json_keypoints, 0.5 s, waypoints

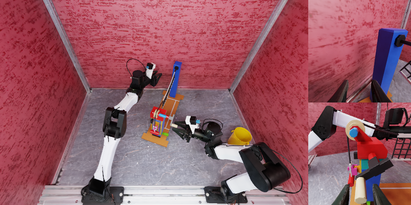R 285 -61 197, 37 93 -1, 93 -37 -1, 34. L 662 27 244, 70 -72 0, -72 -70 1, 35. Camera -127 61 893, 64 -1 -77, 0 -100 1
{"right": {"points": [240.7, -172.3, 198.4, 260.0, -50.9, 197.3, 309.9, -70.7, 196.7]}, "left": {"points": [578.3, 113.3, 244.1, 642.4, 8.2, 244.7, 681.8, 46.7, 244.3]}}

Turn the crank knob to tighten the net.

{"right": {"points": [242.0, -171.0, 199.8, 262.2, -49.6, 199.6, 312.4, -70.1, 199.6]}, "left": {"points": [578.1, 113.4, 246.5, 642.2, 8.2, 247.6, 681.9, 47.1, 247.4]}}
